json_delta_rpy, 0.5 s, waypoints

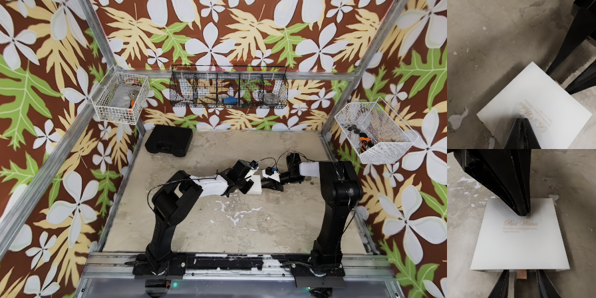R 353 -139 27, 3 83 -55, 100 -3 1, 31. L 353 -60 50, 45 -49 -75, -73 -68 0, 6. Camera -116 60 885, 63 0 -78, 1 -100 0

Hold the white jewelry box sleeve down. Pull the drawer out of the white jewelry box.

{"right": {"position": {"x": -2.0, "y": -0.8, "z": -3.7}, "rotation": {"roll": -0.8, "pitch": 0.8, "yaw": -0.3}, "grip": 0.31}, "left": {"position": {"x": -10.7, "y": 12.2, "z": -25.1}, "rotation": {"roll": 3.4, "pitch": 2.9, "yaw": 0.0}}}
